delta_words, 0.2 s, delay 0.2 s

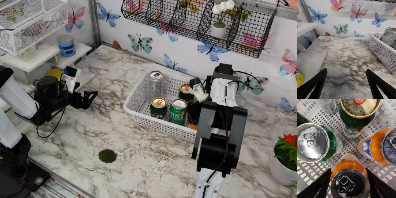R 185 731 683, -18 91 36, 90 1 43, 80. L -242 723 823, 56 26 79, 82 -4 -57, 93. Camera 823, 0 69 73, 100 0 0

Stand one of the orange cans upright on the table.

R down 5 away 2 cw 1 close 29
